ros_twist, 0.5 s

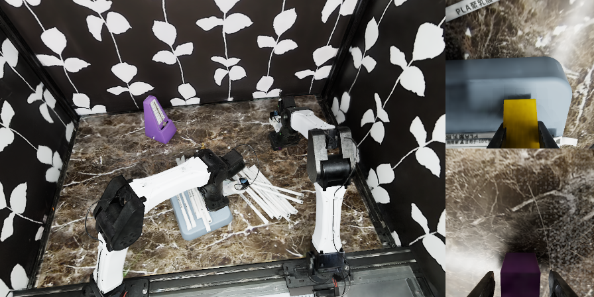R 466 -292 22, 22 5 -98, 19 -98 -1, 52. L 226 -14 71, -2 2 -100, -96 -28 1, 28. Camera -117 -30 879, 57 -3 -82, -10 -99 -3

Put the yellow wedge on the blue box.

right_twist: {linear: {x: 0.000, y: -0.002, z: 0.003}, angular: {x: 0.00, y: 0.00, z: 0.00}}
right_gripper: {position: 0.049}
left_twist: {linear: {x: 0.001, y: 0.000, z: 0.000}, angular: {x: 0.00, y: 0.00, z: 0.00}}
left_gripper: {position: 0.020}
